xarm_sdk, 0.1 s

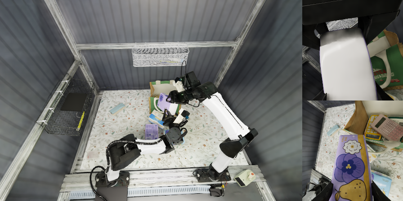R 355 -64 327, 39 49 -78, 20 -87 -45, 47. L 309 -53 282, 99 11 7, 13 -81 -58, 50. Camera -101 66 903, 62 -1 -78, -4 -100 -1
right.set_servo_cartesian([355.1, -64.1, 327.0, -149.7, -25.7, -1.4])
right.set_gripper_position(445)
left.set_servo_cartesian([308.5, -52.8, 282.3, -83.1, -54.4, -89.0])
left.set_gripper_position(472)

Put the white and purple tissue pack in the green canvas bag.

right.set_servo_cartesian([354.8, -64.5, 323.7, -150.4, -24.9, -1.7])
right.set_gripper_position(319)
left.set_servo_cartesian([307.7, -54.9, 282.0, -82.8, -53.8, -90.5])
left.set_gripper_position(322)
